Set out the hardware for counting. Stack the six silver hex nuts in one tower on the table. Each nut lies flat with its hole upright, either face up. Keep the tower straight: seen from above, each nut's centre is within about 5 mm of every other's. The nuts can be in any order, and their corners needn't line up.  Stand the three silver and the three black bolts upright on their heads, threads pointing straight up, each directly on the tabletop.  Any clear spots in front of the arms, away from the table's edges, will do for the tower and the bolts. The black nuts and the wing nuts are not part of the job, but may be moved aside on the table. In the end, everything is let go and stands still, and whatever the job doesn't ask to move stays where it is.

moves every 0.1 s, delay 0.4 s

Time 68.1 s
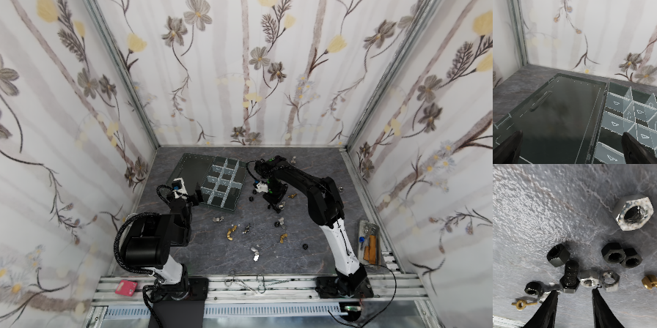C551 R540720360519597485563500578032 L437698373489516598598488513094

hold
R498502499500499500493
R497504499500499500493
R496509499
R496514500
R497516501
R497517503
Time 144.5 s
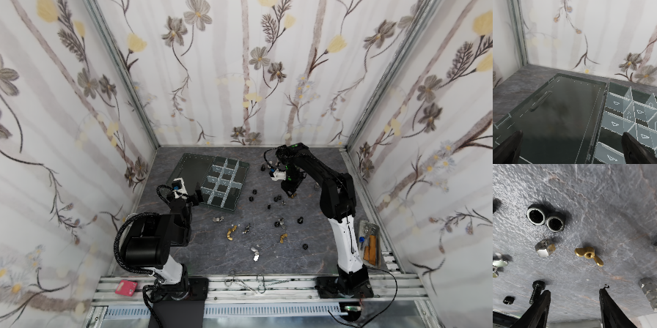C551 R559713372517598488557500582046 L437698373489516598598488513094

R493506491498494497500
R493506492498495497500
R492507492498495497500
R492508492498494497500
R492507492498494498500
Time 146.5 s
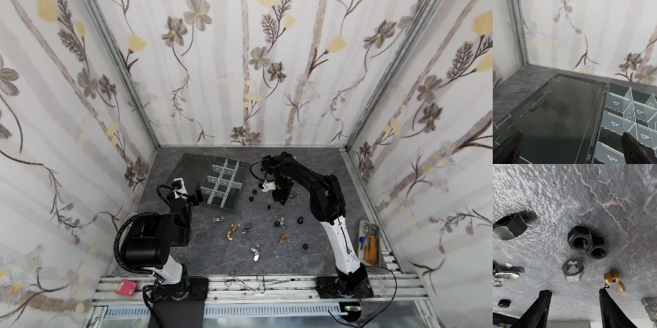C551 R551720367527595487541500591046 L437698373489516598598488513094

R500503499499499497490
R499506498497498493490
R498511499497498493494
R496512501499499496500
R498509502
R499505504
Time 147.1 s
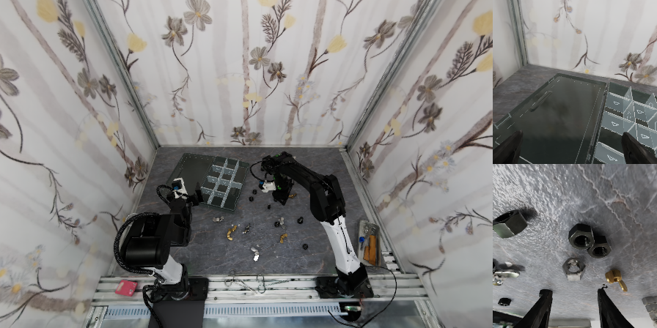C551 R551720366529595486541501591040 L437698373489516598598488513094

R499506504
R499509504
R499511503
R499511503503501501500
R498509504503501501500
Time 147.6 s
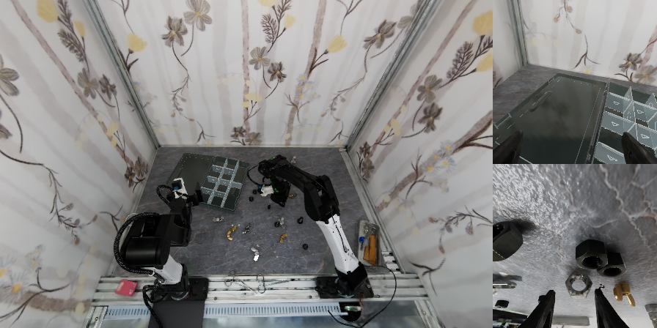C551 R551725365534592483539503592037 L437698373489516598598488513094

R497506505503501501500
R496502506504501502500
R497502505503501501500
R497501505503501501500
R497501505503501501500
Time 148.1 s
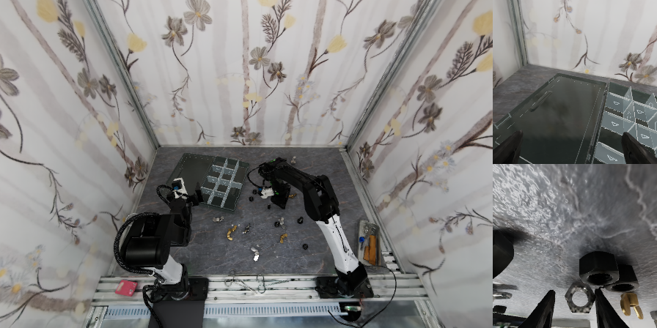C551 R552728364535592482539503592037 L437698373489516598598488513094

R497500504
R498500503
R499500502
hold
hold
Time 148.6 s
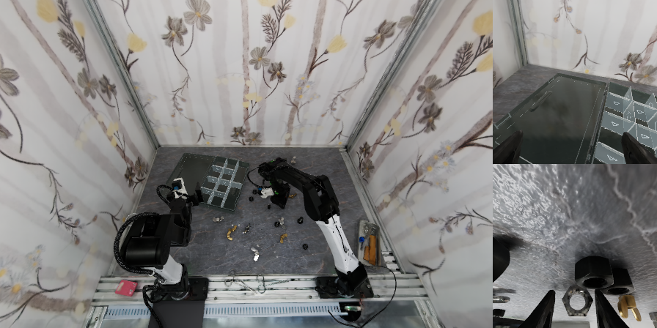C551 R551728365534593484539502592037 L437698373489516598598488513094

hold
hold
R500499499500500500464
R500499499500500500464
R500499499500500500475
R500499499500500500475
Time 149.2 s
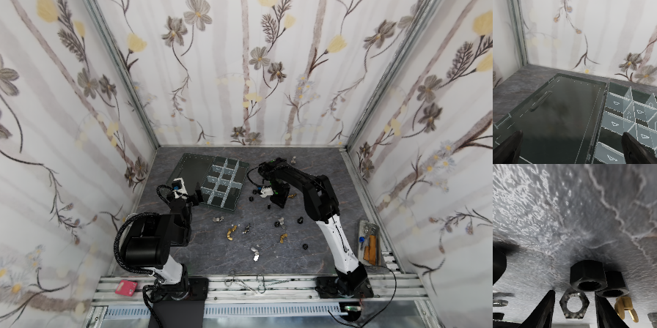C551 R551729366534593485540500592037 L437698373489516598598488513094

R500499499499500500475
R500489499
R500479499
R501463500502502505490
R501449502504505510490
R503437503507509515490
R505429505509513519490
R511436508510516520490
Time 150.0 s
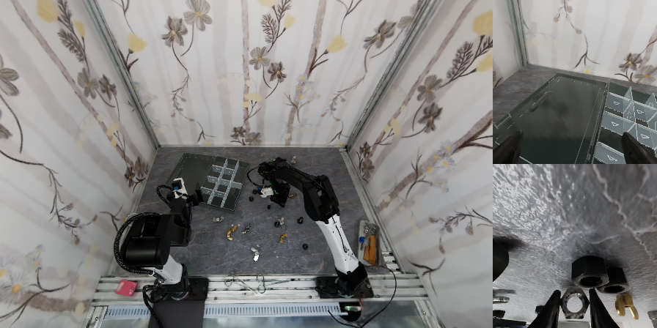C551 R551728366534593485540501592026 L437698373489516598598488513094

R515448508510517520490
R515468508510517520490
R513484510512517521490
R510491516515517522490
R507490523519516523490
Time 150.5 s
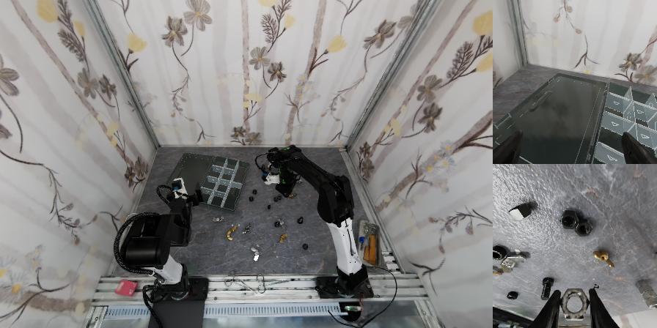C551 R553708368518598492550498587026 L437698373489516598598488513094

R505487529523516523490
R505484531525516523490
R505483532526516522490
R506482534527516522490
R507481535529516521490
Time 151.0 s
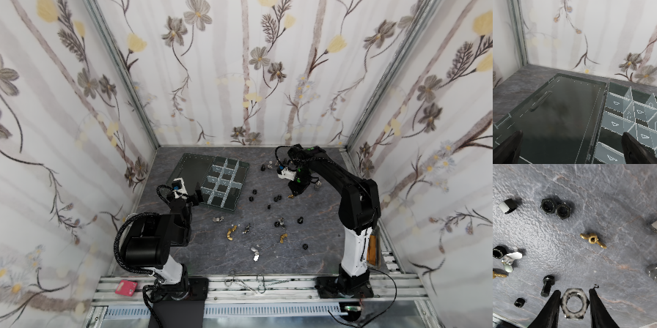C551 R562706368499600500567501574026 L437698373489516598598488513094

R508480536530516520490
R508477538531516518490
R509474540532516517490
R510472540533516516490
R512471540534516516490
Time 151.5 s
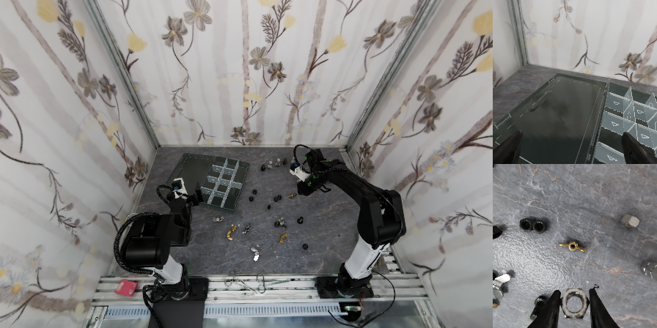C551 R569708371483596523581501558026 L437698373489516598598488513094

R513469540535516514490
R514466541536516513490
R515469541538516511490
R518472541539517510490
R518475539537516508490
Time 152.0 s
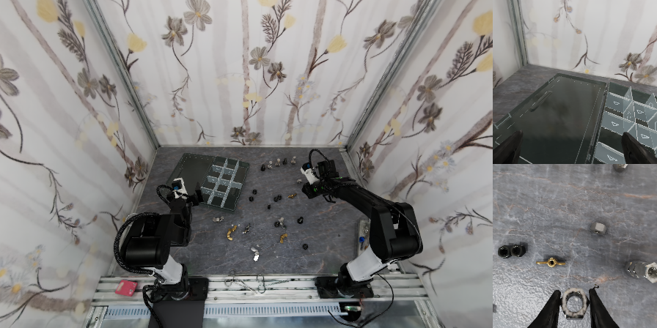C551 R575710375479584549592500540026 L437698373489516598598488513094

R517474539534514506490
R515475537530512505490
R513475531526510504490
R511473526523508503490
R511473523521507503490
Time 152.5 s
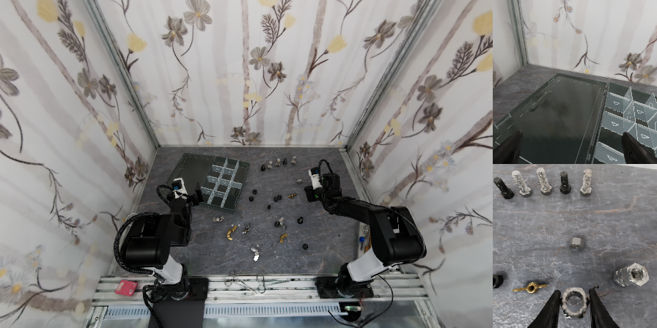C551 R579714380482566573597501523026 L437698373489516598598488513094

R510476521519506502490
R510480519517506502490
R510483517516506502490
R510482516516505502490
R508479515515504502490
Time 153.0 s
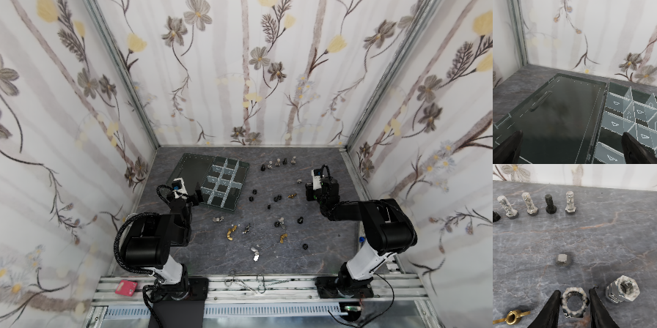C551 R582715385488553584599500514026 L437698373489516598598488513094

R507477514513503501490
R506475514512502501490
R506477513511502501490
R506478512510502501490
R506479512510502501490
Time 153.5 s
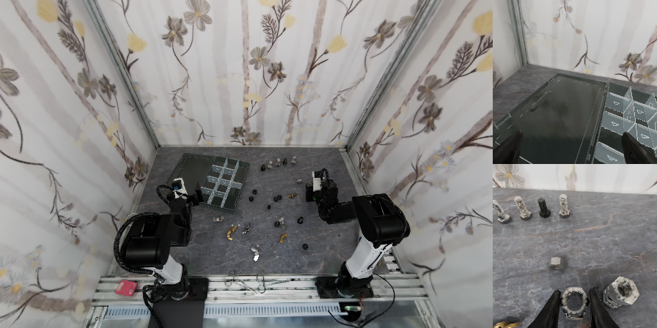C551 R583717387491548587599500510026 L437698373489516598598488513094

R505481511509502501490
R502484509508501501490
R500488507505500501490
R500492505503500500490
R500496503
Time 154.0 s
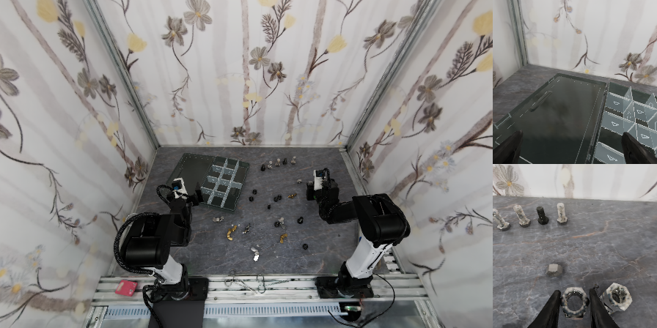C551 R584715388492544589600500509026 L437698373489516598598488513094

R500497502
hold
hold
hold
hold
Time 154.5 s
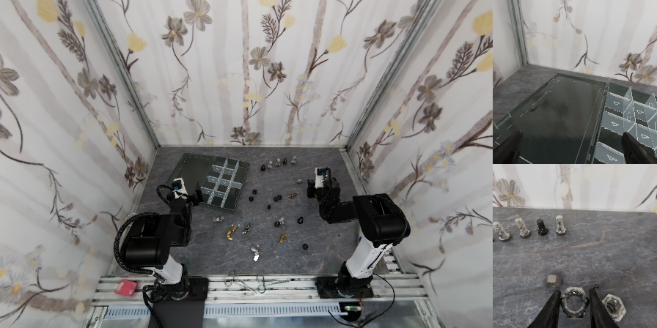C551 R585712390492539592600500508026 L437698373489516598598488513094

hold
R510502500500503500490
R518502501500505500490
R518502501500505500490
R517503501500504500490
R513504500500503500490
R512505500500503500490
R509504500
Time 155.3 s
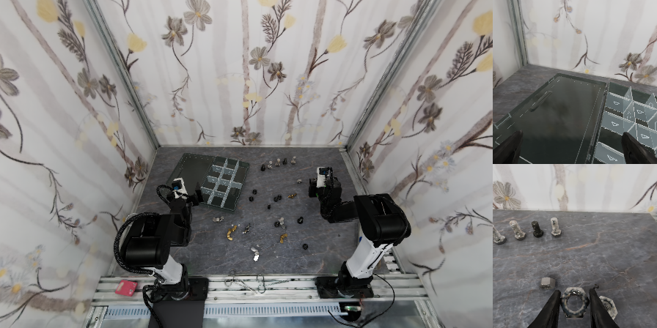C551 R588711390495539592600500505026 L437698373489516598598488513094

R507505500500502500490
R507505500
R506505500
R505506500500501500490
R502507500
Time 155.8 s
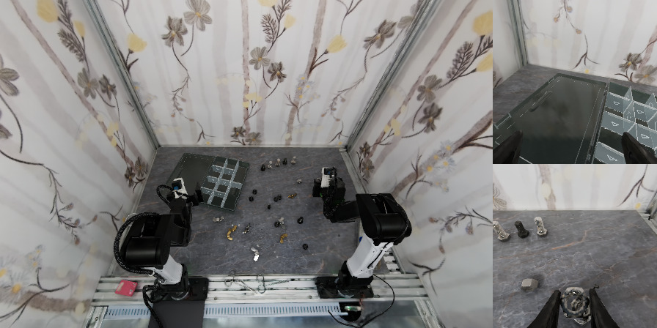C551 R594712391500539592600500500026 L437698373489516598598488513094

R499505500
R499503499
hold
hold
hold
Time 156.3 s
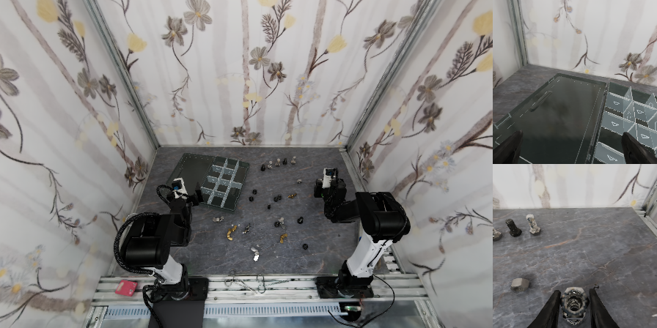C551 R596714391502540592600500498026 L437698373489516598598488513094

R499501499
R499502499
R499503499
R499503498
R499503498
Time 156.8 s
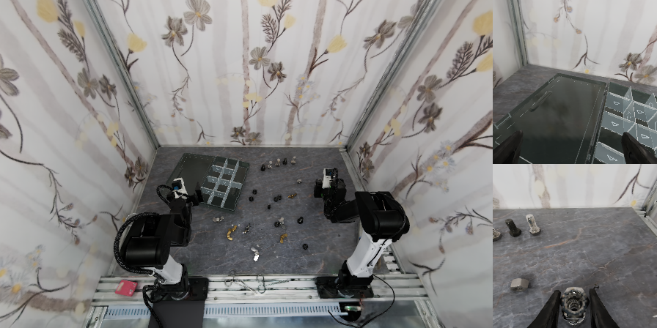C551 R596714391502539592600500498026 L437698373489516598598488513094

R499502498
R499502498
R499502498
R499502498
R499502499
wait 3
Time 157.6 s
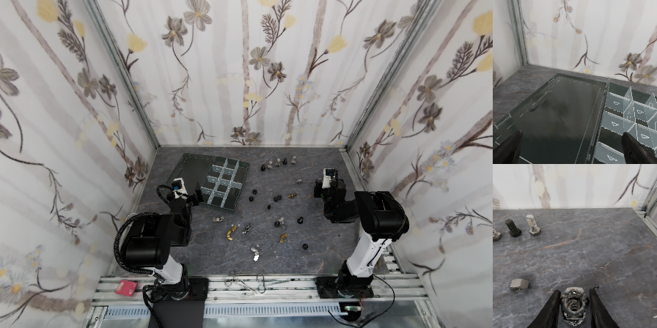C551 R596714391502539592600500498026 L437698373489516598598488513094

R500500500500500500514
R500500500500500500512
R500500500500500500511
hold
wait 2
R496484501496500500500
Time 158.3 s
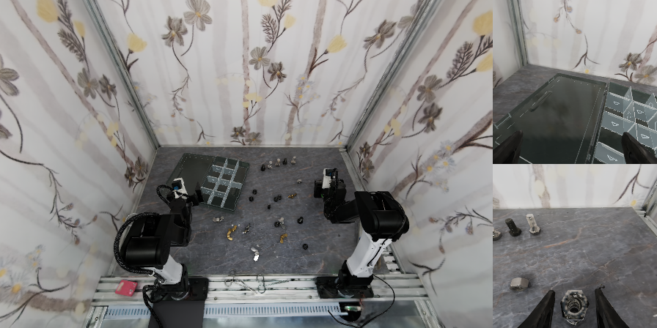C551 R596715391502539592600500498037 L437698373489516598598488513094

R492468502492500501500
R489450506485499501500
R484438509482498501500
R482465504474498500500
R482502494465499500500
R483530487459499499500
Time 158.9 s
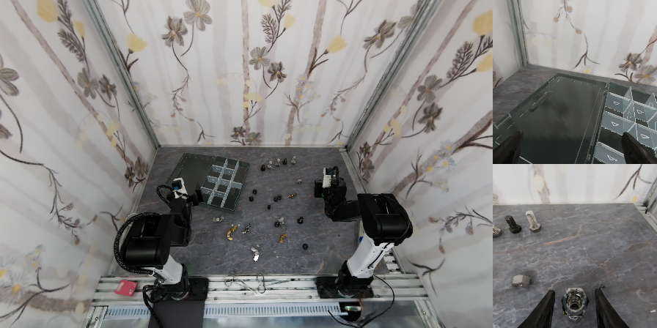C551 R596711391501543590600500499037 L437698373489516598598488513094

R485535486458500499500
R485529486460500498507
R485519487463500498507
R485522486464499498507
R485528485464499498500
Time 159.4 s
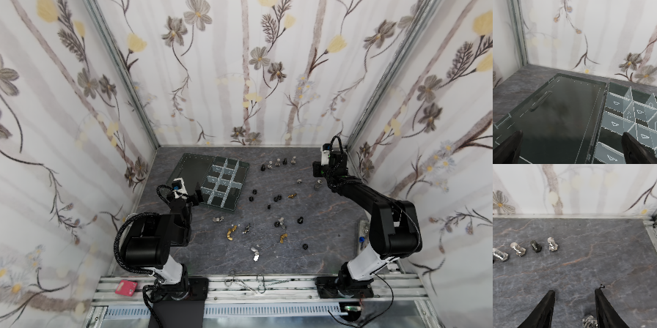C551 R588693400497560580600501503037 L437698373489516598598488513094

R486541483463499497505
R485546481464499497500
R488536478472499498500
R490528478476499498500
R491519481480499499500
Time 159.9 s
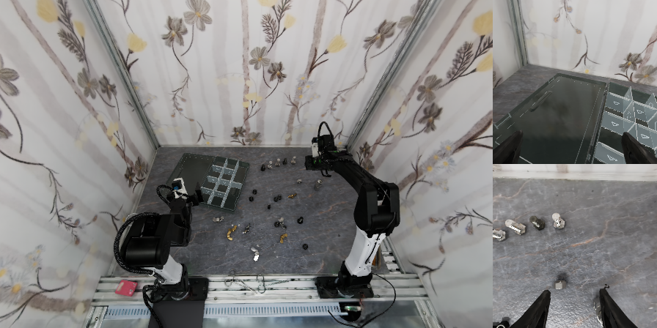C551 R582699404497585552600501505047 L437698373489516598598488513094

R491514489483499499500
R490516487484499499500
R492513484485500499500
R493510484487500499500
R493507486488500500500
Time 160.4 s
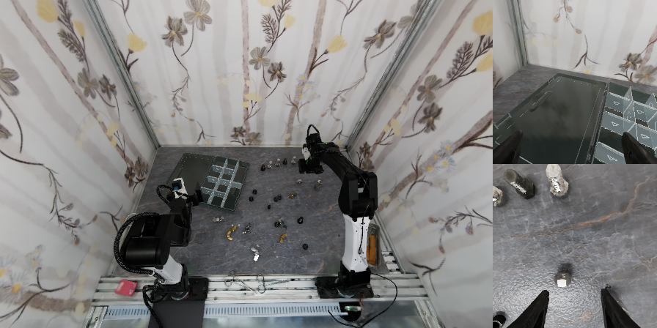C551 R579712403499596527600499506049 L437698373489516598598488513094

R494507487489500500500
R493508487489499500500
R493509486489499500500
R493508487490499500500
R494504487491499500500
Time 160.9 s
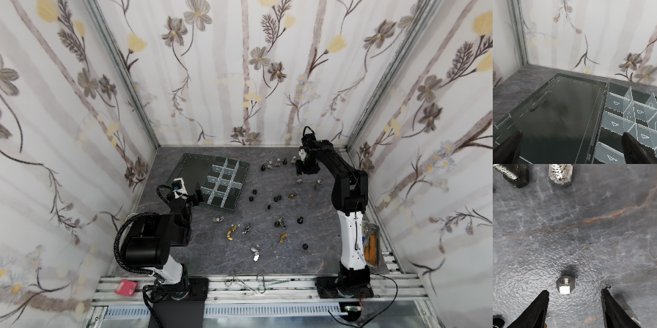C551 R577717403500598517600499507049 L437698373489516598598488513094

R495501486492499500500
R495499487493500500500
R495499487494500500500
R495500488495500500500
R496501489495500499500
